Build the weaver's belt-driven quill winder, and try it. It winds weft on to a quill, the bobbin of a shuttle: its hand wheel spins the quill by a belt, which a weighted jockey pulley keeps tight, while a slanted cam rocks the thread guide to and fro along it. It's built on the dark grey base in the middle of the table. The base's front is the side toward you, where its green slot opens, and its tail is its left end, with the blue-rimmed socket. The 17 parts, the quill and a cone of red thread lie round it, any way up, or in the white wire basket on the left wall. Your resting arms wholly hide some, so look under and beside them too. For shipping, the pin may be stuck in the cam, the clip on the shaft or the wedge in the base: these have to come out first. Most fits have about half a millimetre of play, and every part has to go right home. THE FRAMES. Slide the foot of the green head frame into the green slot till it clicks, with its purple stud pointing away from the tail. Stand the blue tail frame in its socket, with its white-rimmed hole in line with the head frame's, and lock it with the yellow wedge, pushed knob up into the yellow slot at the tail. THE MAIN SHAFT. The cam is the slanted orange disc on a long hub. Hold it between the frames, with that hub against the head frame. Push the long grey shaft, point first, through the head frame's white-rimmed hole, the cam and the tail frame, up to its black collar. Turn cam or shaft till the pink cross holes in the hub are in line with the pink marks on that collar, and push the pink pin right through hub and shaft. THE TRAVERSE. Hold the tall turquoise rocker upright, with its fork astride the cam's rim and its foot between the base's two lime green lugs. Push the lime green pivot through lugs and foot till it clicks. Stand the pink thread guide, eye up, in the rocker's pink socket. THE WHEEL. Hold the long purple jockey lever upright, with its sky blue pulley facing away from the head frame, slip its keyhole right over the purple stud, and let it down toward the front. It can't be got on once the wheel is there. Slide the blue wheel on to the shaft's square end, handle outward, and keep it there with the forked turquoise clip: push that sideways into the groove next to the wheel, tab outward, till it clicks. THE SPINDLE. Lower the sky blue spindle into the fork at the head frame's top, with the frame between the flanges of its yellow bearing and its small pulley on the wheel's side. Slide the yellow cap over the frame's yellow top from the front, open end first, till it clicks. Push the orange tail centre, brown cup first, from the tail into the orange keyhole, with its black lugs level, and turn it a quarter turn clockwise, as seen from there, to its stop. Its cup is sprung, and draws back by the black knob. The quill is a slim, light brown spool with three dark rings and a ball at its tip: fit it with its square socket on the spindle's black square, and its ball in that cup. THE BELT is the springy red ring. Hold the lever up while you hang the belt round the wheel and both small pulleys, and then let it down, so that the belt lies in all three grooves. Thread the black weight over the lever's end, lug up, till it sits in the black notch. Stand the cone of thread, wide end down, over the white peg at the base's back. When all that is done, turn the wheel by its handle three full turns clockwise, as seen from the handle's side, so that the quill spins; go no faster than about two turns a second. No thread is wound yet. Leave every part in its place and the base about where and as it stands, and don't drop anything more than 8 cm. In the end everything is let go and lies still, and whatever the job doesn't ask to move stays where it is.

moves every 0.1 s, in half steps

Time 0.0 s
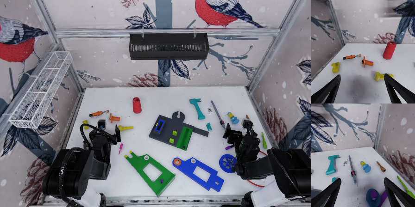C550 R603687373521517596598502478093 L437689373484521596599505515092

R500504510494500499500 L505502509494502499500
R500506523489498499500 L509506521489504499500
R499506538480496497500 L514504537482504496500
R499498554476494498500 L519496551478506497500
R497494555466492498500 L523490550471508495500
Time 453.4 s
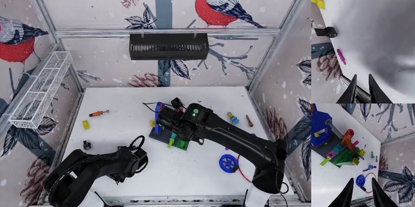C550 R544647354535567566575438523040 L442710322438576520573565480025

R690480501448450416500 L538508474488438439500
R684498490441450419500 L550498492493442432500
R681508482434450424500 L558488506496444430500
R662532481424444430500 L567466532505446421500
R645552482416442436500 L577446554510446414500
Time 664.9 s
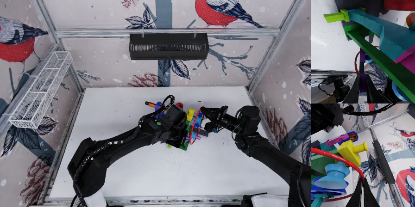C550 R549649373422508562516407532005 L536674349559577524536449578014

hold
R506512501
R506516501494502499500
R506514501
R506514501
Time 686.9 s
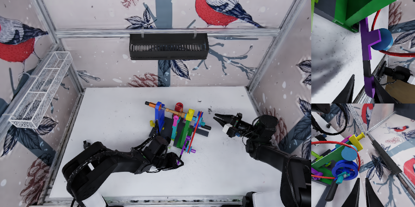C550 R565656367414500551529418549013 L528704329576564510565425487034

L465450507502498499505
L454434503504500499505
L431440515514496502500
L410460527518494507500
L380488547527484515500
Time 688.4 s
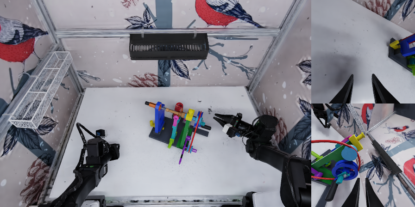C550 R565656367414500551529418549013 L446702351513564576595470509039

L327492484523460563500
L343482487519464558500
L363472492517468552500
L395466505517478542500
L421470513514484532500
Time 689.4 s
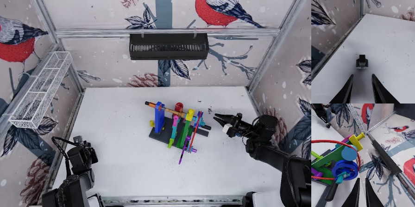C550 R565656367414500552529418549013 L413706349470556577593500536039

L493472523512504509500
L496468521512504509500
L496470518510502507500
L498474517508502507500
L498476517508502507500
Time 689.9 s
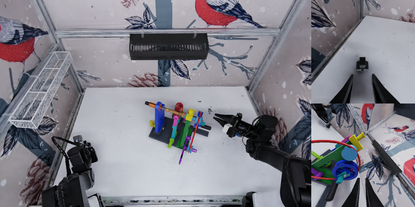C550 R565656367414500552529418549013 L413705350470554578593500536039

L497478515506502505500
L495480514506502505500
L497484510
L501492504
hold
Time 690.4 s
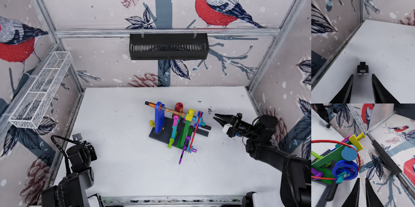C550 R565656367414500552529418549013 L412702352469551580593502535039

hold
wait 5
L500504503
L499506506503500500500
L497508510506500501500
L496512511507500500500
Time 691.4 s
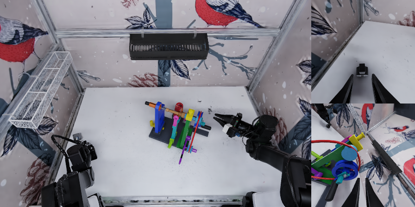C550 R565656367414500552529418548013 L412702353469550581594502535039

L496512511507500500500
L495510509508498501500
L496510508508498501500
L495512509507498500500
L495512509
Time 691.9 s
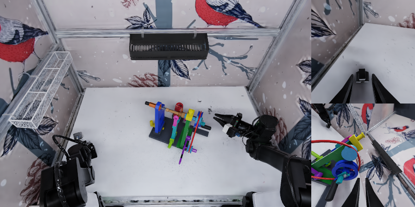C550 R565656367414500552529418548013 L411704356468547583594502535039

L493512508
L493510508
L491508512
L491508515
L494508512
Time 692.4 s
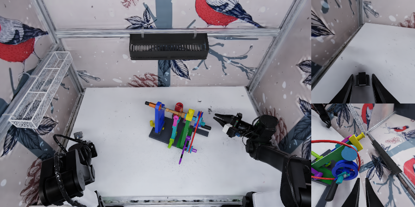C550 R565656367414500552529418548013 L410706359468546583594502535039

L495508506
L497508500
L499508498500496497469
L499508498499496496470
L498510497498496497485
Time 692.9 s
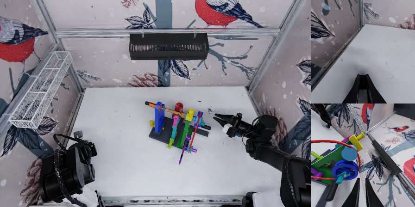C550 R565656367414500552529418548013 L409705360468545584594502535014

L499510496498498497495
L499510496498498497495
L499510496496498498495
L501510494496500498504
L501510494
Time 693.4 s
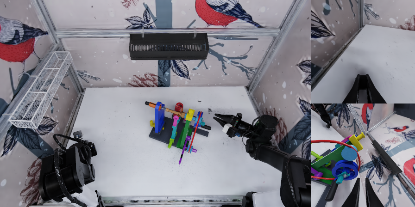C550 R565656367414500552529418548013 L409705360468544584593501536014

L501510494
L502510496
L505510496
L505510496
L505510496
L502510496
L502510496
L502508496
L502510496
L502508496
L502508496
L502500496
L502490496
L502476496
L504464495
L500448500
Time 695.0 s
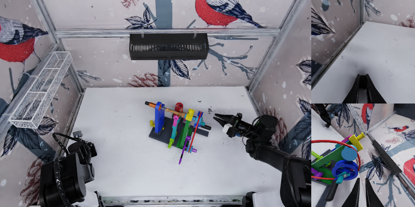C550 R565656367414500552529418548013 L410705358469550581593501536014

L496434505505500504500
L493422513512500506500
L490412520516500508500
L489416526521500511500
L488420530524500512500
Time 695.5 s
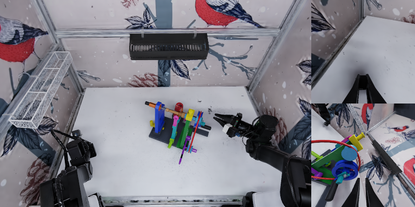C550 R565656367414500552529418548013 L411703355470557576593500537014

L488426530527500512500
L486424534528500514500
L485418537531502514500
L486416538531502514500
L485420537531502514500
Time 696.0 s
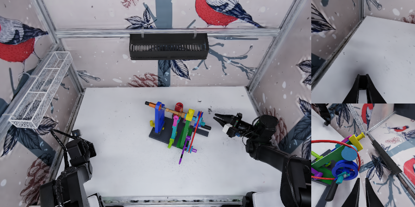C550 R565656367414500552529418548013 L411701355469556577593500537014

L486432531527500512500
L491452522520500510500
L495470514515500506500
L496478511511500504500
L498486507507500502500
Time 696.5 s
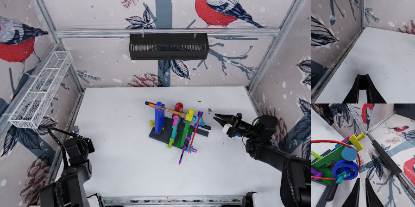C550 R565656367414500552529418548013 L409695359467547582593501536014

L500494503
hold
hold
hold
R494518492496498495500 L523502510495506496500
R485536484494498492500 L543504520492510493500
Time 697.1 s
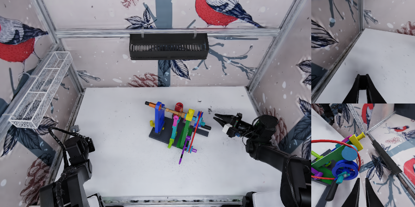C550 R565657367414500551529417549013 L411694360469546583594501534014

R478570464487496487500 L581504533484518489500
R468596449483494481500 L604510534476520485500
R465622428478490474500 L634514523466524486500
R464634414475486471500 L650520508460524488500
R465642396474482467500 L658522482454524493500
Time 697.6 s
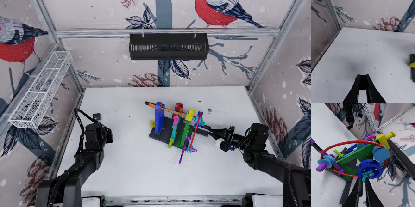C550 R559674355413516546516420558013 L440689370493554584599498510014

R465644383473478465500 L658524462450522498500
R467634382474474467500 L648520437449520506500
R467624384476470468500 L640516420450520513500
R465598416481474475500 L626514398453520521500
R463576442485476481500 L612512386456518529500
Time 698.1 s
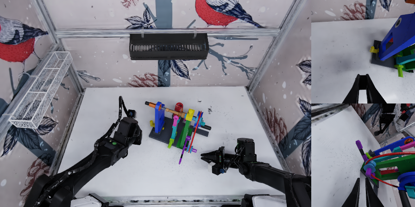C550 R552696336412537529492428569013 L479682361515568572598498482014

R466552476490484487500 L595512371461518535500
R471534495495490494500 L583510365466518538500
R481516505 L573510366475516539500
R490504507 L567510370482512539500
R495500504 L567526393489502529500
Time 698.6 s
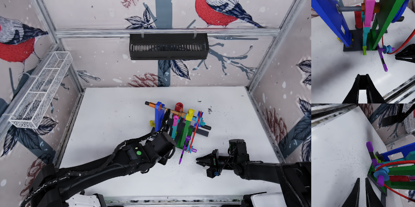C550 R548701335412542523485430570013 L509676334525577559590504457014

R497500500 L568540415495494519500
R496502498 L559562452497484510500
R496502495 L554570479498476501500
R496502495 L536562505500474497500
R498502497 L531548517504476495500
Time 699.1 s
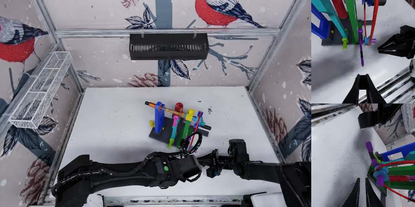C550 R547701335412542523485430570013 L525686324525579556591501458014

R498502497 L513526520506482498500
L499514516507486502500
L487510513505490506500
L480512510506492511500
L476514508503492513500
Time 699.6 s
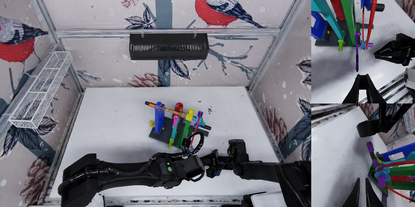C550 R547702335412542522485431571013 L529687325528577558592495462014

L475516507504492515500
L475516507503494513500
L478516504501496514500
L483512501500498510500
L489510499500498507500
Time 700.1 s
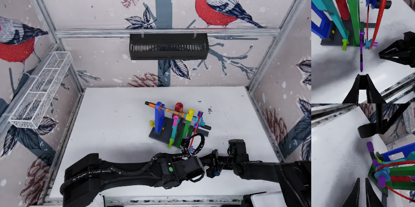C550 R547702335412542522485431571013 L526688326522577560593501464014

L494504499
hold
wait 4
L500502500504500499500
L501504502506500498500
L501504502509498498500
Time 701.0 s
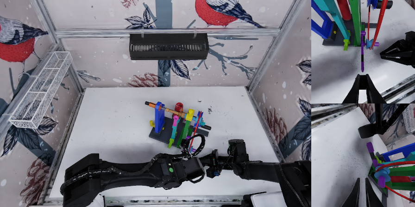C550 R547702335412542522485431571013 L526688326521576561594502465014

L500508503509498498500
L498508504509498498500
L498508504509496498500
L499506506509496498500
L500506510507498500500
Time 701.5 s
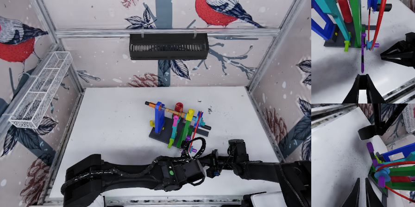C550 R547702335412542522485431571013 L526689326521573565594504466014

L499508516
L499510518
L501510517
L499510518
L500510520
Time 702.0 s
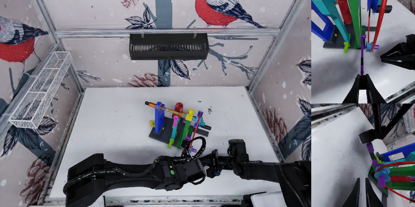C550 R547702335412542522485431571013 L527690328521572566594504467014

L500510520
L503508520
L505508519
L506506518
L507504512
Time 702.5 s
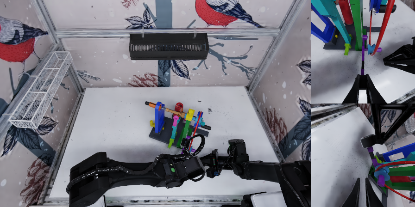C550 R547702335412542522485431571013 L527691331519572567594505467014

L506502508
L506500505
L506500505
L506500505
L505500504
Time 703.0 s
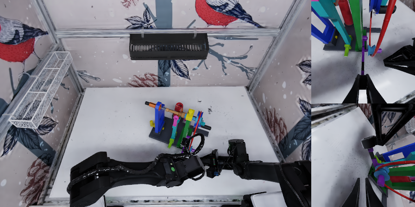C550 R547702335412542522485431571013 L527691332520572567594505467014

L504502502
hold
hold
hold
hold
